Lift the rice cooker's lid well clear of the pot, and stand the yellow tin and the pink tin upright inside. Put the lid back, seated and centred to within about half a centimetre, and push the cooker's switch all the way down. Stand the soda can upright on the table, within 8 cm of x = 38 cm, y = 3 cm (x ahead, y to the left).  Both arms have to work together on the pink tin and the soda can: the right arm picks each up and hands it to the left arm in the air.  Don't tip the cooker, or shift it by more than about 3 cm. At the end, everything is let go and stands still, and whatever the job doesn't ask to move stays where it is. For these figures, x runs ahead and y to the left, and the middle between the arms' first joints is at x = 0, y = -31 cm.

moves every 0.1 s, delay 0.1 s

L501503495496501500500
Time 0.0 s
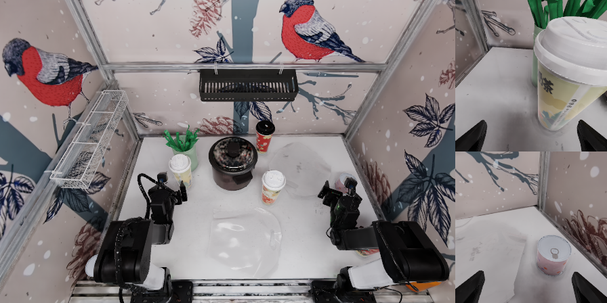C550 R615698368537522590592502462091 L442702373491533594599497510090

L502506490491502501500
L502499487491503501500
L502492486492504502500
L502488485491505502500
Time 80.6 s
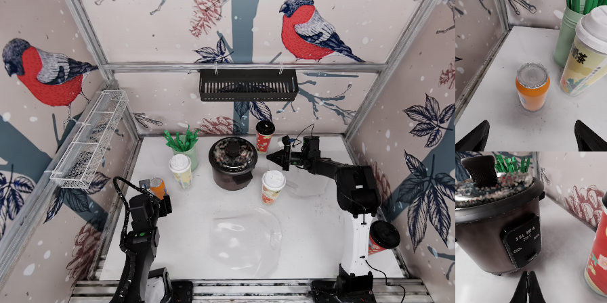C550 R545699405406522525529515595000 L430695354483551584598500519085

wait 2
R505498498501502499540
R510495496501503498540
R516490493502505498540
R521481490504506497540
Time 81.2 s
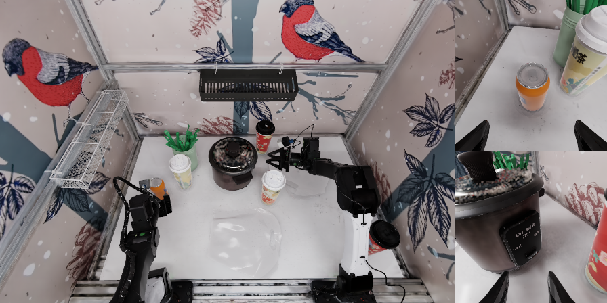C550 R546701404406523525529517594043 L430695354483551584598500519085

R525470490506506497537
R526461492509506497518
R522461493509505498500
R518469491506505498500
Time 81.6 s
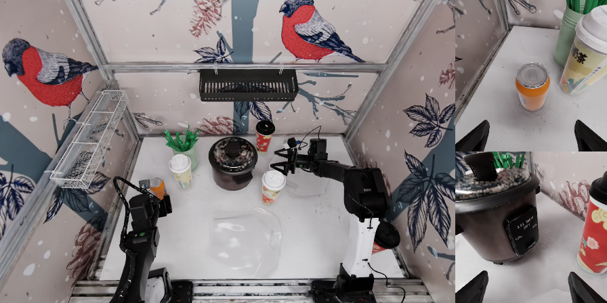C550 R552697402409525531535514593083 L430695354483551584598500519085

R511479492504503499500
R507485494502502499500
R504487496
R504486496
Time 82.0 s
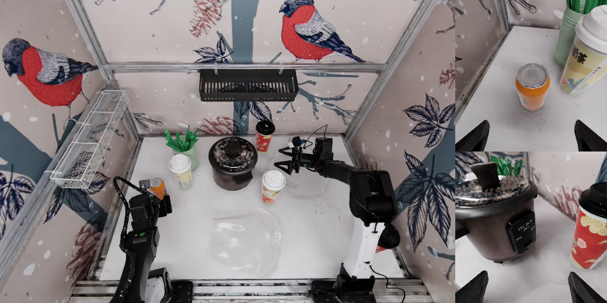C550 R555694401410526534538511592084 L430695354483551584598500519085

R504486496503501500500
R504485496503501500500
R503486497503500500500
R502489499
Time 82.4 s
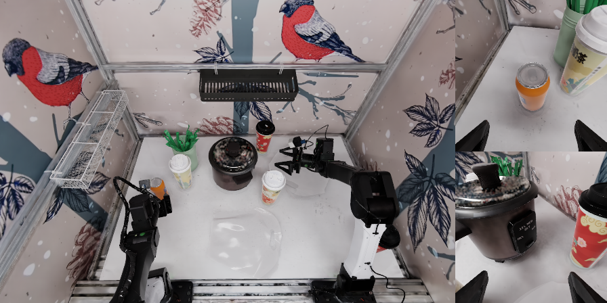C550 R556693400410526535539511592084 L430695354483551584598500519085

R501496499
hold
hold
hold
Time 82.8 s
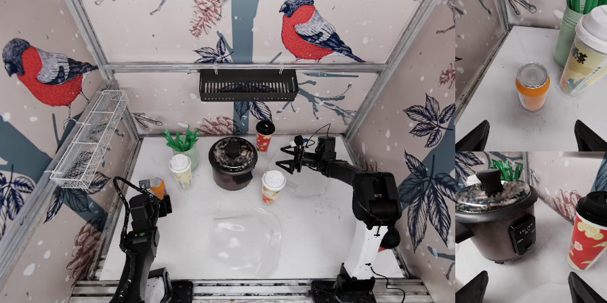C550 R556691400410526536539509592084 L430695354483551584598500519085

hold
hold
hold
hold
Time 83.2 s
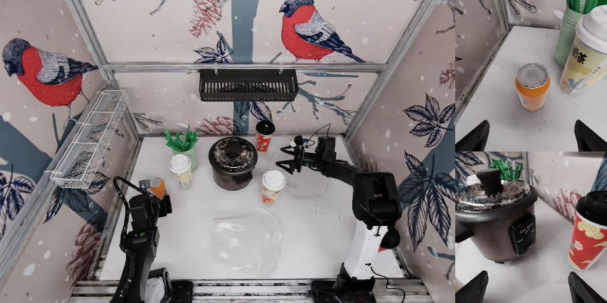C550 R556691400410526535539509592084 L430695354483551584598500519085

hold
hold
hold
hold
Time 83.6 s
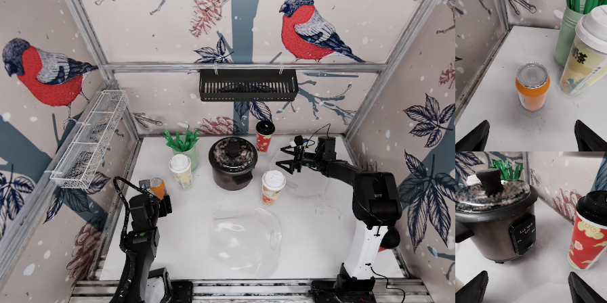C550 R556691400410526535539509592084 L430695354483551584598500519085

hold
hold
hold
hold
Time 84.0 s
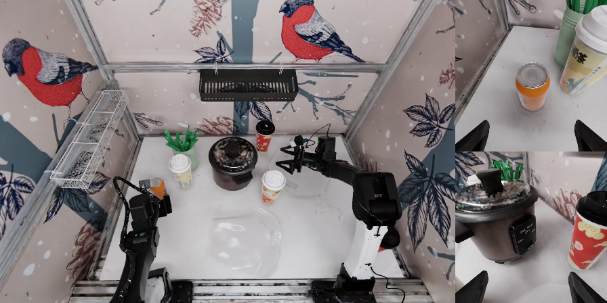C550 R556691399410526535539509592084 L430695354483551584598500519085

done
